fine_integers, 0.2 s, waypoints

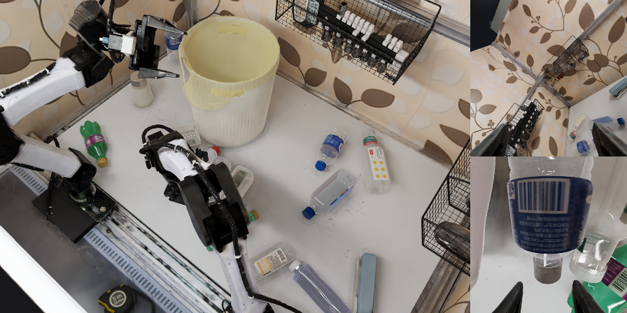R 164 26 58, 17 -21 -96, 32 -91 25, 46. L 249 123 460, 24 -96 13, -63 -25 -74, 80. Camera -203 -398 1065, 45 36 -82, 63 -77 0
16371,2620,5790,28549,5046,1932,4576,24874,12333,46016,8726,-16492,20554,8020

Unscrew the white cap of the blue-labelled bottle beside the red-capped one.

17265,3182,4959,28920,5138,2483,4586,24874,12333,46016,8742,-16482,20538,8128
